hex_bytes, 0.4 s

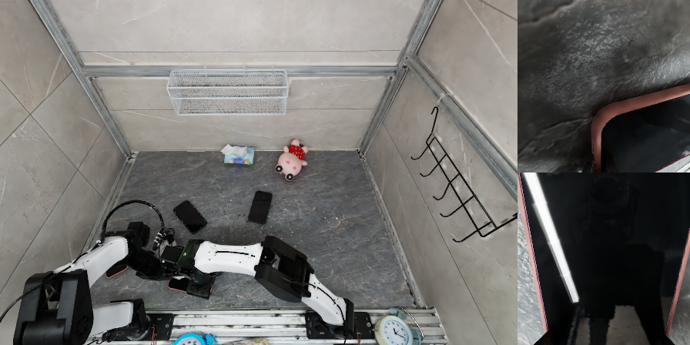R -170 863 235, -2 100 0, 22 0 98, 58. L -304 868 260, 42 90 -10, 88 -43 -19, 8. Camera 888, 0 77 64, 100 0 0

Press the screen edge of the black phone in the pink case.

7AD8057BA8077A57CE5EA7FD7E88108237F47DEDAE
